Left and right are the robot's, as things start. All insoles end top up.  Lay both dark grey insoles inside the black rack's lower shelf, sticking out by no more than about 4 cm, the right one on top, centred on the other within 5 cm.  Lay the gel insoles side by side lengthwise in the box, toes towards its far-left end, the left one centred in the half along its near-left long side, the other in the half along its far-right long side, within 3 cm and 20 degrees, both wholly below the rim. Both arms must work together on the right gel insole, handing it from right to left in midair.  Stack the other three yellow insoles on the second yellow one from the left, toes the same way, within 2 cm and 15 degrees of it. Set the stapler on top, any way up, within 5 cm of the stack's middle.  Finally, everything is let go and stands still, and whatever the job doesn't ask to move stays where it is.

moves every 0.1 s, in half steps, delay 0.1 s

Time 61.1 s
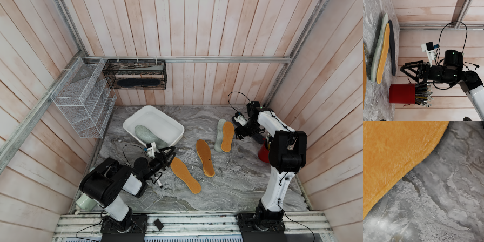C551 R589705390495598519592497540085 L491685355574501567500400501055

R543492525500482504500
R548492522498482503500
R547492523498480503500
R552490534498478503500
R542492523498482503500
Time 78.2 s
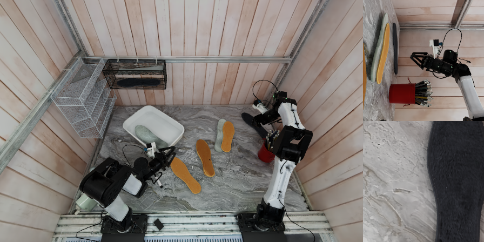C551 R619700410483593534590500544089 L491685355574501567500400501055

R534534503497496508500
R528534501496498509500
R523536498495498508500
R522536492495498508500
R517534492495498508500
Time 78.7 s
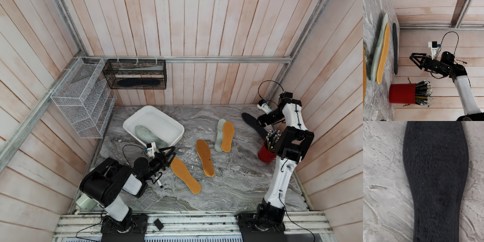C551 R624701412483592535590500545089 L491685355574501567500400501055

R516532494495498508500
R517532496495500508500
R517534496495500508500
R512534493493500507500
R505534492493498507500
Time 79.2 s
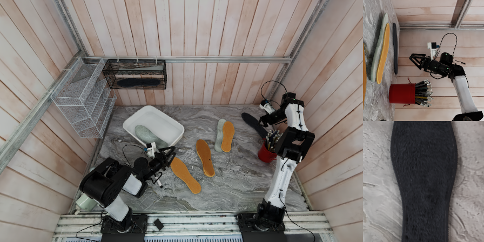C551 R628702413483592536590500544089 L491685355574501567500400501055

R501532491493498507500
R499530490495498508500
R501530491495498508500
R501530491495498508500
R501530491493500507500
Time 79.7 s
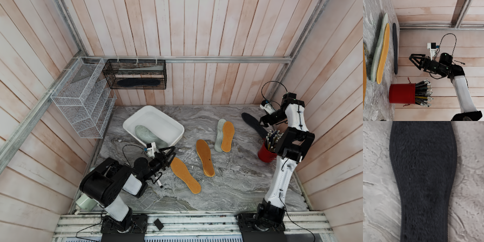C551 R628703412482592536590501544089 L491685355574501567500400501055

R500522493494500506500
R498508496
R497494501
R500490504
R501492503
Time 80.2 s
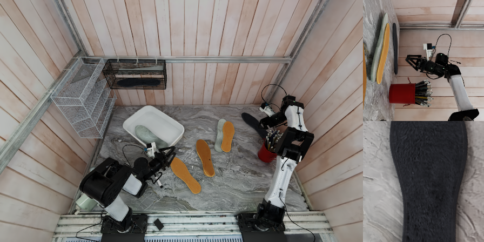C551 R628707411479592533589505544089 L491685355574501567500400501055

R499496502
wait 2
R495522511
R493546522501498498500
R495568523
R494584520
